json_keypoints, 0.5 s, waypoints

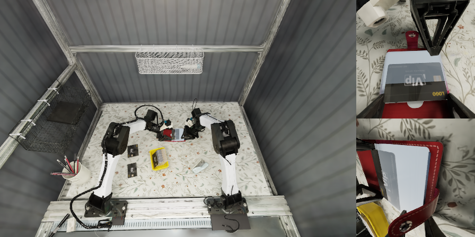R 404 -106 23, -3 57 -82, 1 -82 -57, 21. L 440 -14 20, -6 -85 -53, -100 7 1, 84. Camera -124 -59 886, 63 -1 -78, -2 -100 -1
{"right": {"points": [408.0, -174.0, 121.2, 403.8, -88.8, 34.4, 404.2, -122.4, 11.0]}, "left": {"points": [447.4, 87.8, 83.2, 388.1, -10.3, 20.1, 492.3, -17.2, 19.3]}}

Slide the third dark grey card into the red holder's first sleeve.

{"right": {"points": [405.0, -176.1, 116.6, 400.7, -93.9, 26.9, 401.0, -128.5, 4.6]}, "left": {"points": [448.1, 89.0, 90.4, 391.2, -10.9, 30.5, 489.3, -17.4, 28.8]}}
